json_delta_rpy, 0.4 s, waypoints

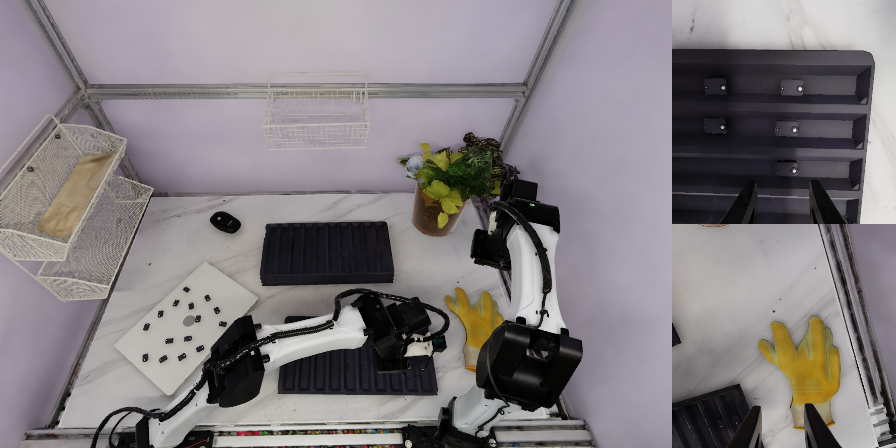R 331 -410 213, 28 -9 -96, -30 -95 0, 27. L 166 -206 58, 1 -31 -95, -100 3 -2, 30. Camera -121 -55 905, 63 -2 -77, -2 -100 0

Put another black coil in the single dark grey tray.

{"right": {"position": {"x": -0.7, "y": 0.2, "z": -0.4}, "rotation": {"roll": -0.1, "pitch": 0.1, "yaw": 0.1}}, "left": {"position": {"x": 21.6, "y": 53.2, "z": 46.5}, "rotation": {"roll": -6.1, "pitch": -2.3, "yaw": 4.1}, "grip": 0.37}}
